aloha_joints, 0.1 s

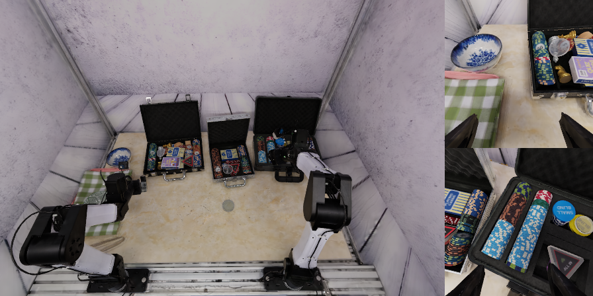R joints -6 105 72 -17 -20 -21, 484 -314 132, 66 23 -71, 35 -94 2, 67. L joints 2 87 24 33 -7 -1, 380 339 89, 86 14 -48, 13 -99 -5, 89. Camera -133 -58 884, 65 0 -76, -1 -100 0
[0.039, 1.516, 0.424, 0.570, -0.124, -0.015, 1.00, -0.113, 1.832, 1.261, -0.301, -0.345, -0.374, 0.75]

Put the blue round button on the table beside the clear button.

[0.039, 1.516, 0.424, 0.570, -0.124, -0.015, 1.00, -0.194, 1.942, 1.407, -0.402, -0.451, -0.490, 0.77]
